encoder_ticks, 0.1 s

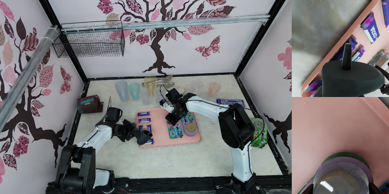R joints 37 120 89 -46 -3 -12, 354 -31 42, 15 18 -97, 75 -67 -1, 64. L joints -8 78 36 -25 33 -64, 261 187 66, 27 -56 -78, 69 -45 57, 33. Camera -120 76 886, 60 5 -79, 2 -100 -5
2467,3414,3058,1530,2015,1914,64,1956,2935,2462,1759,2421,1322,33

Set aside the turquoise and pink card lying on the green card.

2467,3408,3070,1513,2015,1914,54,1956,2935,2462,1759,2421,1322,0
